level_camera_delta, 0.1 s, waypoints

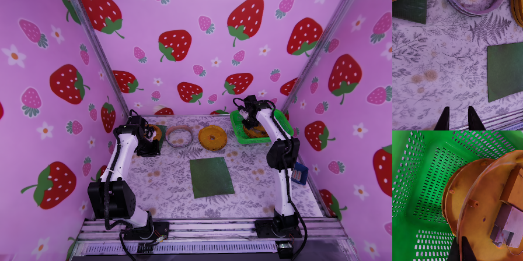R 338 734 658, 22 90 38, 82 -39 43, 3. L -199 687 422, 28 94 19, 96 -29 0, 21. Camera 874, 0 77 64, 100 0 0

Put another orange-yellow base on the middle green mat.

R502497503501501498497 L500500500500500499499
